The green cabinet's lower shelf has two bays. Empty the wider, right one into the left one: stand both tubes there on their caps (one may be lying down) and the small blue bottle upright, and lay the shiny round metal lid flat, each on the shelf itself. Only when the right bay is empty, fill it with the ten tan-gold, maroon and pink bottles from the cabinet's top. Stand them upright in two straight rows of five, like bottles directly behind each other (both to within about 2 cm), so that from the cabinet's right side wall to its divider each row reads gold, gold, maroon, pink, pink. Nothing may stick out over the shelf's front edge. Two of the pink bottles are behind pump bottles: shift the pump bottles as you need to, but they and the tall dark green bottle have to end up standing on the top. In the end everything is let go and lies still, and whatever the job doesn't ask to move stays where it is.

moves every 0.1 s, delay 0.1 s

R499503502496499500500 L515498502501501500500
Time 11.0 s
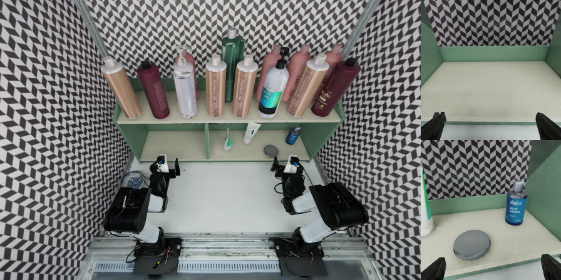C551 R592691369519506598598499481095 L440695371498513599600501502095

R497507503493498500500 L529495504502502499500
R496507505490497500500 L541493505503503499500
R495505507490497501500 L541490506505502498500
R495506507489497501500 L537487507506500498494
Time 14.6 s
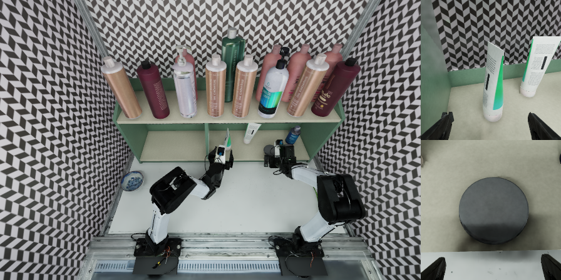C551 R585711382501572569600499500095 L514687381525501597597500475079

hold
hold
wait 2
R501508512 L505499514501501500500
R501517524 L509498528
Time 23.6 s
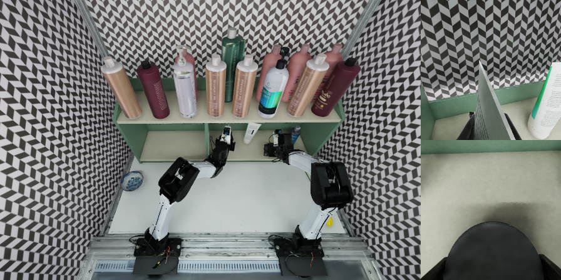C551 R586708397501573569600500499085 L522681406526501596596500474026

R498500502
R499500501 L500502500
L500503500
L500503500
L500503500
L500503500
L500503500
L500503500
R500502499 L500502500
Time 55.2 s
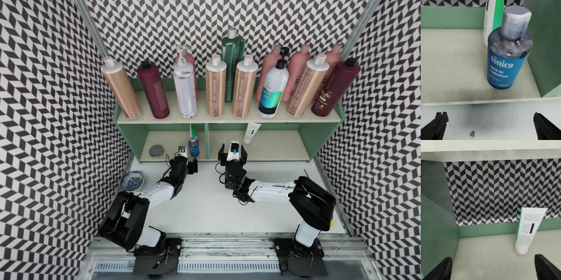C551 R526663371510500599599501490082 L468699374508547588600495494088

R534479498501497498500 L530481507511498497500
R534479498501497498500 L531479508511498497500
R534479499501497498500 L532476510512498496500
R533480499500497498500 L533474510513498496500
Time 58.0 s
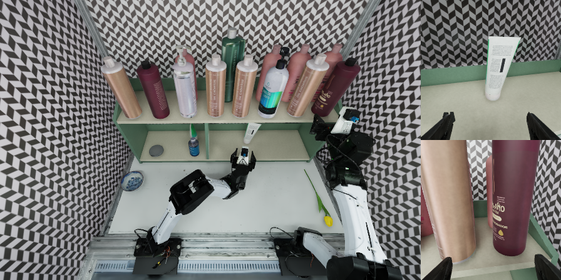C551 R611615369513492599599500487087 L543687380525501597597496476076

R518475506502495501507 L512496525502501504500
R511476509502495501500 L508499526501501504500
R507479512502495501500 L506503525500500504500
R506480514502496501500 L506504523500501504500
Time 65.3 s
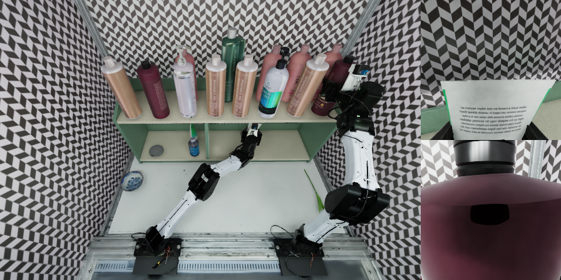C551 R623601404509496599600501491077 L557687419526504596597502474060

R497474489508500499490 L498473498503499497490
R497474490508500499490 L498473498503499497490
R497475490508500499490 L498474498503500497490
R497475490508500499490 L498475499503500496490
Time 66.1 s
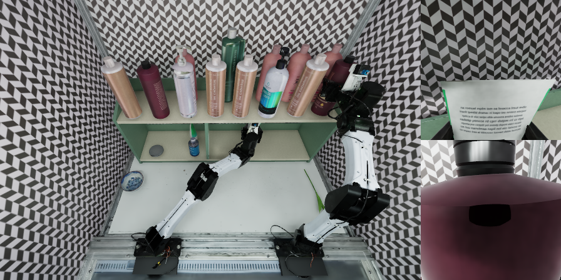C551 R623601404509496599600503491077 L557680418526502597597501474060

R497477491507500497490
R497478491507500496490
R497478492507500496490
R498479492507501496490 L501502500
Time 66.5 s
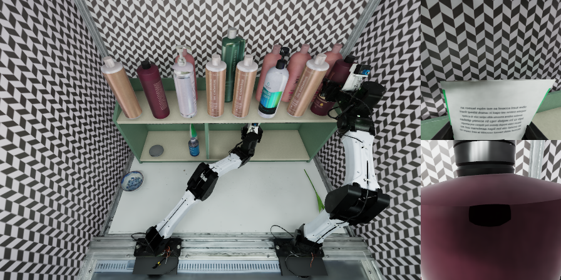C551 R623601404509496600600504491077 L557679418526501597597500474060

R498481493506501496490 L500503500
R499485495505501497490 L500504500
R500490498504500497490 L500504500
R501496501 L500504500
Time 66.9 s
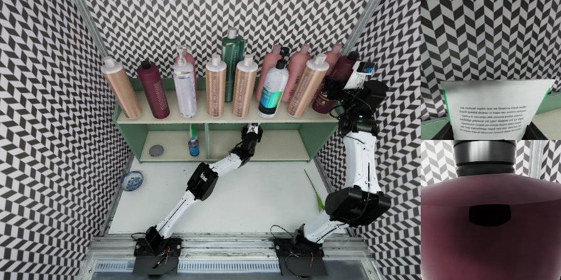C551 R622595401509491599600502492077 L557679418526500597597500474060

R501501503 L500505500
R501503504 L501505500
R501503503 L501505500
R501503503 L500504500
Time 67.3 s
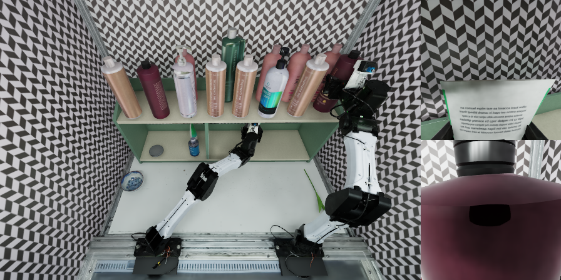C551 R621595401508490599600501492077 L557679418526500597597500474060

R501503503 L500504500
R501503503 L500504500
R501503503 L500504500
R501503503 L500504500
R501503503 L500504500
R502507496499500501490 L499504488
R502511488 L497504475500500499490
R500506478 L493496465501499498490
R500494466 L493474458505499494490
R498483459503501499490 L493467454506500493490
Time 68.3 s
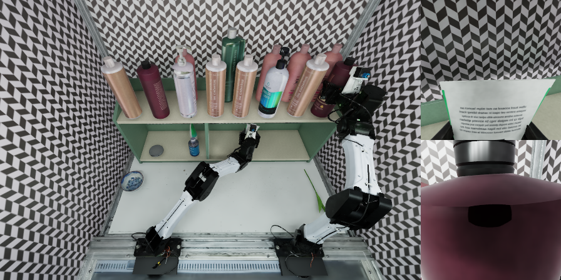C551 R622601399508494600600502493077 L553686411525505597597503475060

R497483458503500499490 L491470454506500493490
R495488460 L488477456505499494490
R494495463 L486483458504498495490
R495502466499500501490 L486487458503498496490
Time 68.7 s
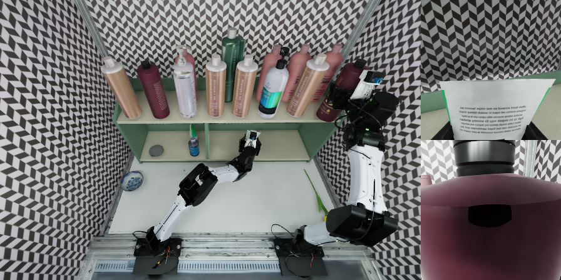C551 R621596386508490599600500492077 L551682396526502597597501474060

R497505468498500502490 L486487457503498496490
R497507469498500502490 L485486457503498496490
R497509469498500502490 L483485458503499496490
R492513473499500502490 L476486463502498497490
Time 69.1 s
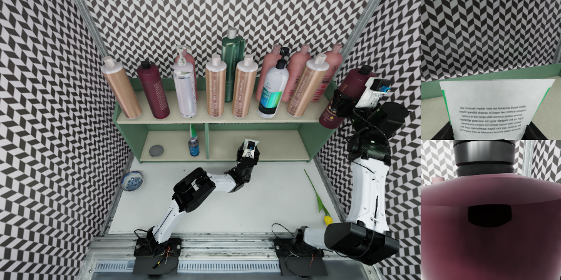C551 R619596375508489599600499492077 L546682382526502597597500474060

R488517478500499502490 L469487469502497498490
R486523487 L462489482502496498490
R486525494 L458491491502496499490
R486525501 L456493497502496499490
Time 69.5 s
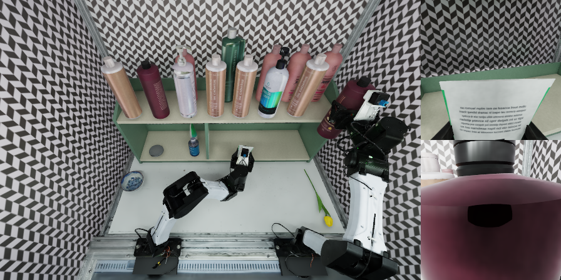C551 R615602369507490599600499493077 L537680374524501597597499476060

R487523502502500501490 L455495500501496500490
R490520502503501501490 L453495503501496500490
R491517500504502500490 L454495502501497500490
R490515499504502500490 L457496500502498500490
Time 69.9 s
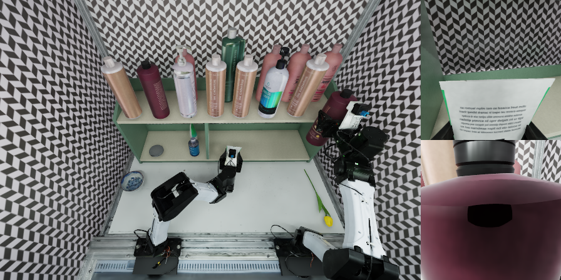C551 R608615370503493600600501497077 L520679373518501598598499482060

R489513498505502500490 L458496499501499501490
R489513498505502500490 L459497499501499501490
R489513499505502499490 L459497499501499501490
R490514499505502499490 L460498499501499501490
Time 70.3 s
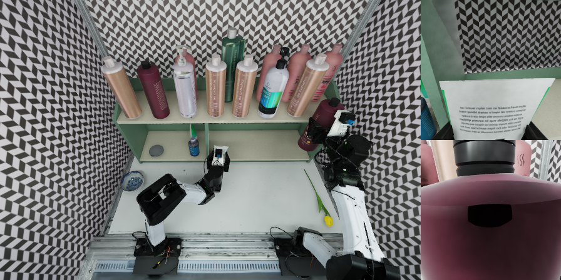C551 R603622369501493600600502499077 L507678373514500599599500486060

R490514500505502499490 L460500499501499502490
R490515499505502499490 L460500499
R489514499505502500490 L460500499501500502490
R489513499505502500490 L461499499500500502490
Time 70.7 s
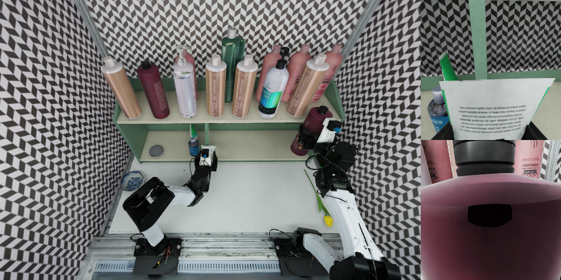C551 R598631369500494600600501501077 L491678374510500599599500490060

R489512499505502500490 L462500499500500502490
R489512499506502500490 L462502499499500503490
R490512499506502500490 L462506499498500503490
R490513500505502500490 L462510499497501504490
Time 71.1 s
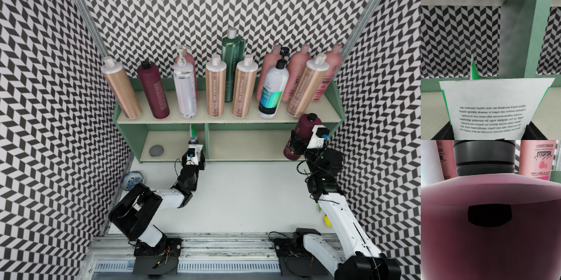C551 R592641369497494600600501503077 L474675374505498600600499495060

R491513501504502499490 L463512499496501504490
R491513503504502499490 L464513500496501504490
R491516504503501500490 L465512500496501504490
R491519505 L469512510496502504490
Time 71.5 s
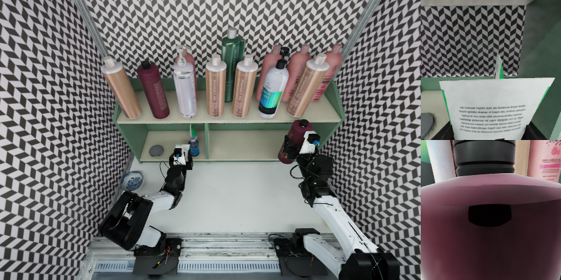C551 R587647369496493600600501504077 L459676374500499600600500500059

R489523505501501500490 L473511519496502503490
R488524504 L483510530496502503490
R487523503502501500490 L491508539497503502490
R488522503502501500490 L499506545498503502490
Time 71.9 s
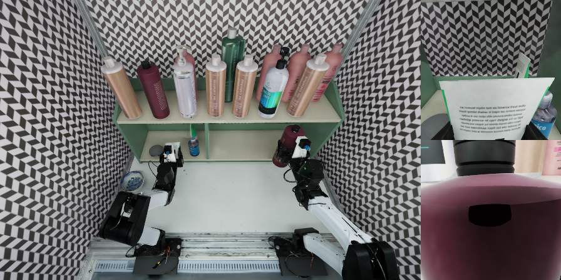C551 R582657369494495600600500506077 L450677381497500600600502503059

R490519503 L502506543499503501490
R494511502503502500490 L503506532499503501490
R493509502504502501490 L503510524
R492508501505501501490 L501512518
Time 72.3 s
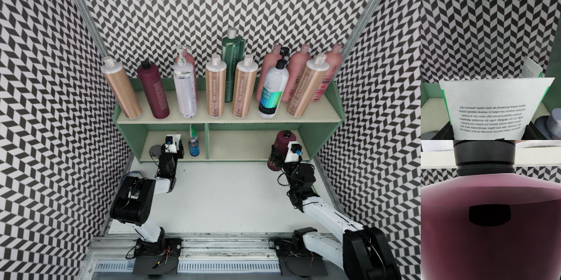C551 R578663369492496600600500508077 L450678392499501600600502501059

R491510501505501501490 L501513518
R492511501503501501490 L501511516
R495508501503501500490 L501506514
R496504501504501501490 L500505510503501500490
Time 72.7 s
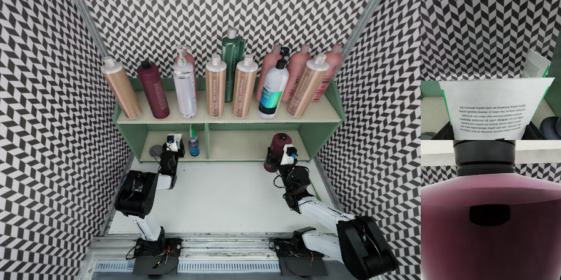C551 R574667369491495599600500509077 L450682396499503600600502501059

R496503501504501501490 L500506507503501500490
R495504502503501501490 L500509505
R494506501 L500510504
R495507501502501501490 L500510504
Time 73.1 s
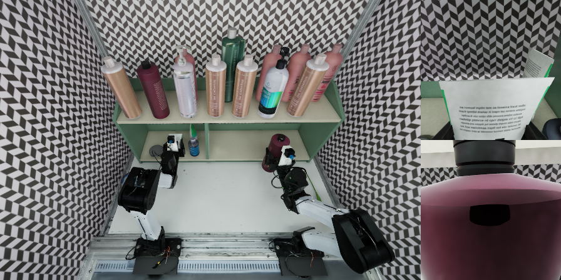C551 R573668369490492599600500510077 L450684397499501600600502501059

R497506501 L500509503
R500506501 L500508503
R502504501 L500506502
R502504501 L500506502
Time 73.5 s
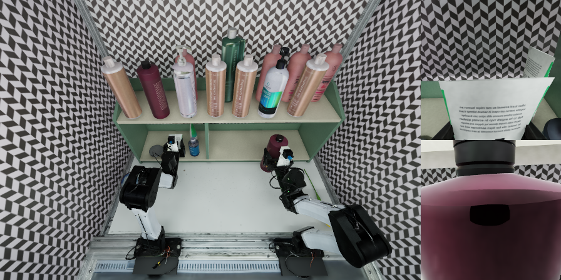C551 R571668369490490599599500510077 L450684397499500600600502501059

R501505501 L499507502
R501506501 L499507502
R501506501 L500507502
R500503500 L500504501
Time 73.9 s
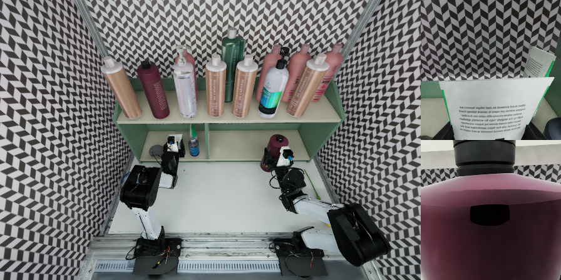C551 R572670369491491599600500509077 L450686398500501600600502500059

hold
R499495500
R500494500
R500494500
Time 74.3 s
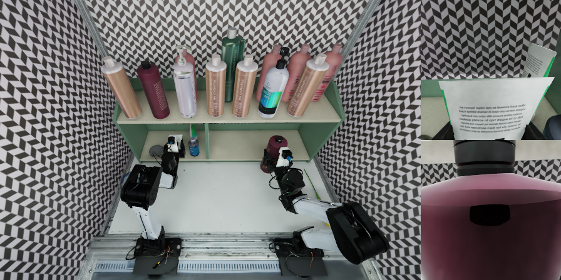C551 R572671369491492599600500509077 L450686398500501600600502500059

R500494500
R500494500
R499496514
R498497529
R496497542503500500490
R497489546505500501490
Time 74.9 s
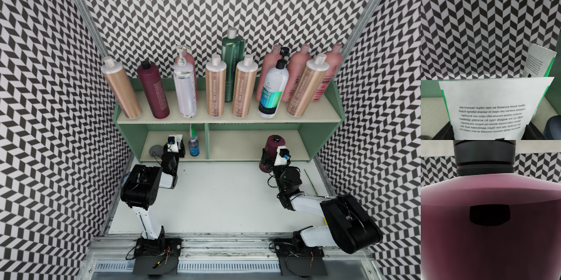C551 R571676376492497600600499508077 L450686398500500600600502500059

R497479545508499502490
R496474544510499503490
R495474544509498502490
R495477545508498502490
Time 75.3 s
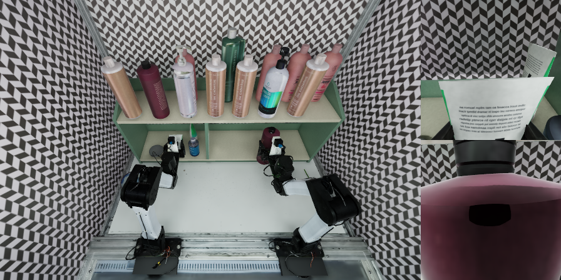C551 R570676389493496600600499507077 L450686398500500600600502500059

R496480544506498502490
R497483545505499501490
R497487545503499501490
R496490545
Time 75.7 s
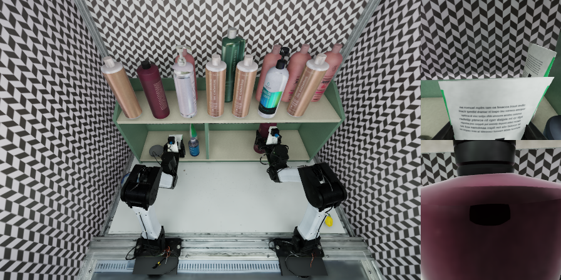C551 R568672405493490599600500507077 L450686398500500600600502500059

R496493545
R497493546
R498498544
R499501539
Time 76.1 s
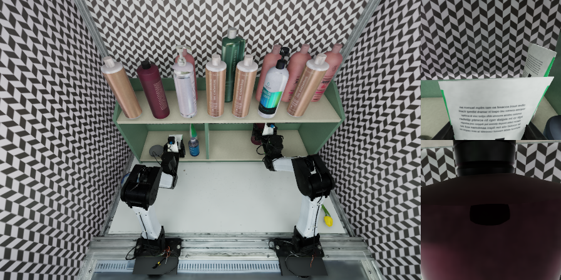C551 R566672418493489599600500507077 L450686398500500600600502500059

R500502527
R500506515498498500490
R501507507
R501504505
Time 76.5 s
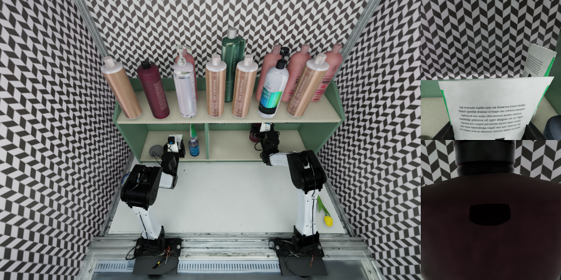C551 R566678426492493599600499508077 L450686398500500600600502500059

R502502504
R502498503503499501490
R502501503
R502504503
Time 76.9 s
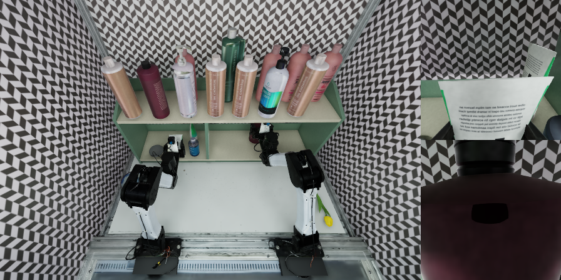C551 R566680426492492599600500508077 L450686398500500600600502500059

R502507503
R502510503
R502511504
R502511504497499500490
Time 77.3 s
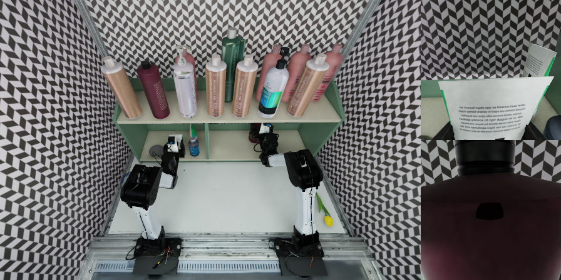C551 R566680426492488599600500508077 L450686398500500600600502500059

R502511504496499500490
R502511504496499500490
R502511504496499500490
R502511504496499500490
R502511504496499499490
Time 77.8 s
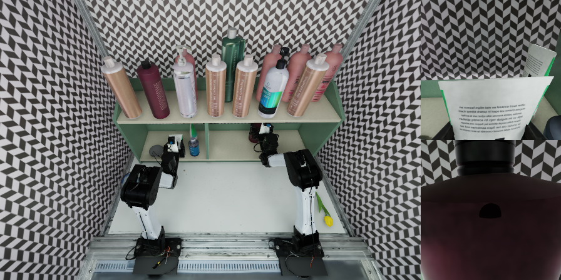C551 R566680426492488599600500508077 L450686398500500600600502500059

R502511503496500499490
R501510502496500499490
R501510502496500499490
R501510502496500499490
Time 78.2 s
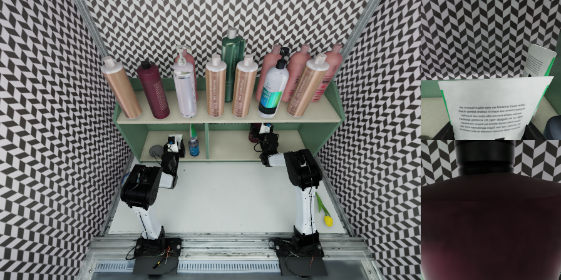C551 R566680426491488599600501509077 L450686398500500600600502500059

R501510501496501499490
R501510501496501499490
R501510500496501499490
R501510500496500499490
R500510500496500499490
R500509500496500499490
R501509500496500499490
R500509500496500499490
R500509500497500499490
R500509500497500499490
R501509500497500499490
R500509500497500499490
R500509500497500499490
R500509500497500499490
R500508500497500499490
R500508500497500499518 L500500500500500500530
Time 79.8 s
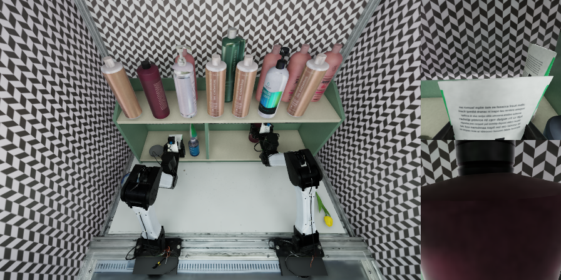C551 R566680427491488599600501510077 L450686398500500600600502500059

R500508500497500500518 L500500500500500500530
R501508500497500500516 L500500500500500500525
L500504499
R498494498503500501500 L500506499
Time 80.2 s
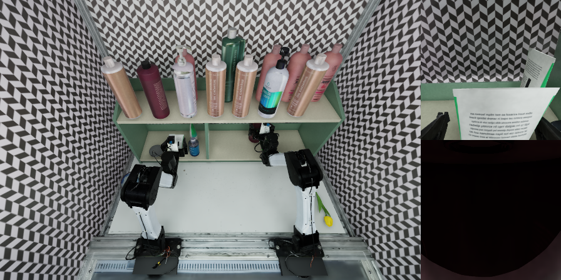C551 R567684427491494599600499509093 L450684398500499600600502500088

R497494498503500501500 L500506499
R497494498503500501500 L500500491500500500500
R498494498503500501500 L501493483501500500500
R499494498503500501500 L501492475
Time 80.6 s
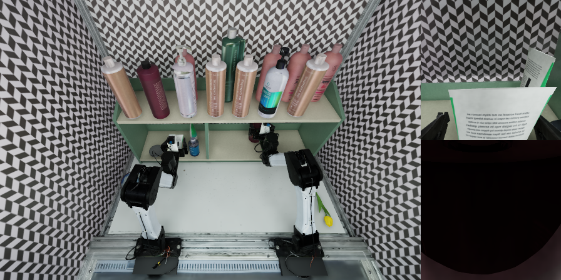C551 R567683427491493599600499509093 L450686397500500600600502500088

R500495499 L502486473503500500500
R500497500 L503487473503500500500
L503492474
R501489489503500501500 L505497475
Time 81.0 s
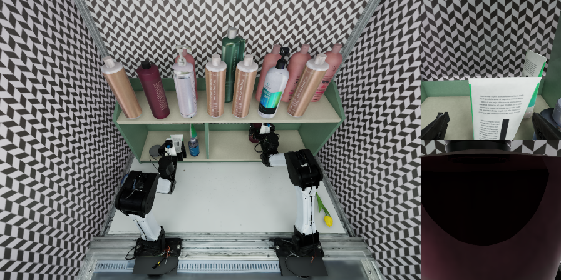C551 R567682427491491599600500509093 L449682390499498600600502501088

R502479479505500502500 L505498477500501500500
R502473476506500502500 L505499481
R502459470509500502500 L505502480497501500500
R501453464511500503500 L505506478495501500500
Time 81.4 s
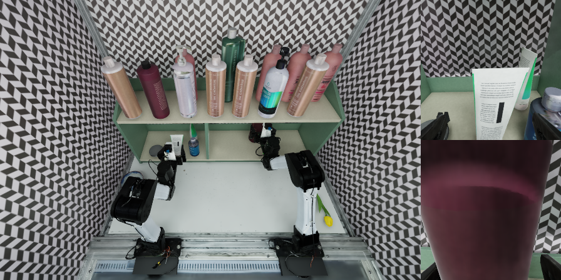C551 R568684421491492599600499509093 L449682383499498600600502501088

R501462457509500502500 L498498478494501499500
R502470456507500502500 L491491481493501498500
R503477456506500502500 L487482486494501498500
R504480456505500502500 L486481490494501498500
